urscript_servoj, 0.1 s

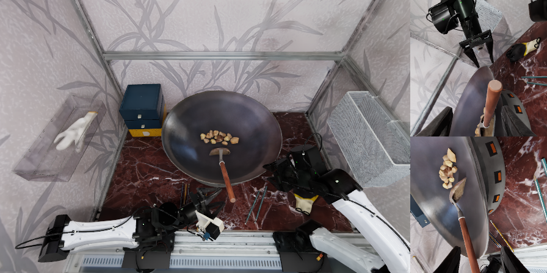R joints 28 50 53 -53 -12 90, 206 -162 222, 47 47 -75, -69 -34 -64, 44. L joints -79 34 17 17 -18 61, 98 30 256, 47 -88 -1, -42 -21 -88, 56. Camera -117 70 881, 60 1 -80, 1 -100 -1
servoj([0.4804, 0.8795, 0.9288, -0.9288, -0.2127, 1.5637]) # right
rq_move(126) # right
servoj([-1.3710, 0.5873, 0.2882, 0.2999, -0.3129, 1.0704]) # left
rq_move(93) # left

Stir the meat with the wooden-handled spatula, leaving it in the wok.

servoj([0.4429, 0.8726, 0.9486, -1.0062, -0.2451, 1.5161]) # right
servoj([-1.3579, 0.5928, 0.2966, 0.2996, -0.2963, 1.0749]) # left
rq_move(91) # left
